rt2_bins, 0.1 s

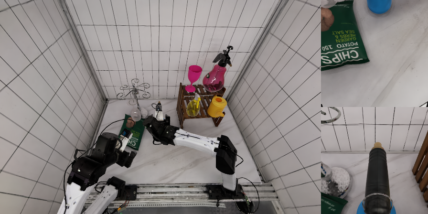R 369 78 244, 94 -2 -35, -1 -100 1, 80. L 147 239 268, 58 -27 -77, -49 -87 -6, 93. Camera -117 84 894, 65 -2 -76, -1 -100 2

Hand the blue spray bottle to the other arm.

0 129 128 128 128 128 128 34 128 128 128 128 128 128 1
